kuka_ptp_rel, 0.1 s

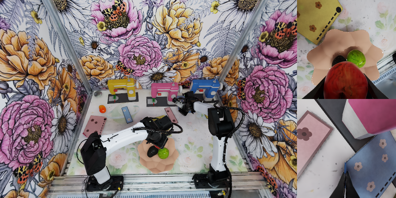R joints 8 124 83 -21 -6 -44, 497 -210 22, 45 17 -88, 74 -61 26, 3. L joints -59 95 79 -59 0 -26, 184 1 142, 13 -21 -97, -55 -83 11, 64. Camera -136 68 912, 64 -2 -76, -2 -100 0

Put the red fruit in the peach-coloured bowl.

R: GRIP(0.0)
L: PTP_REL {A1 -2.01, A2 -1.06, A3 -1.72, A4 0.27, A5 0.05, A6 -4.04}
L: GRIP(59.1)
